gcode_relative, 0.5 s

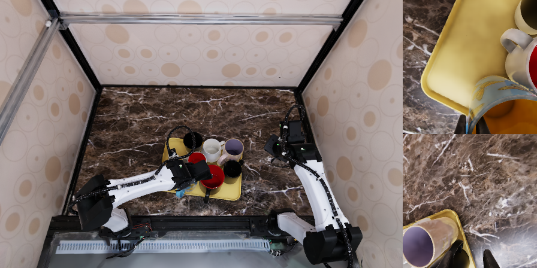R 280 -283 199, 51 3 -86, -46 -83 -30, 31. L 180 94 112, 36 15 -92, 31 -95 -4, 9. Camera -105 20 997, 48 -2 -87, -1 -100 2

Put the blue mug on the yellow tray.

T2 G91 G1 X-0.7 Y-0.6 Z0.8 A0.1 B0.2 C0.2 S31.8
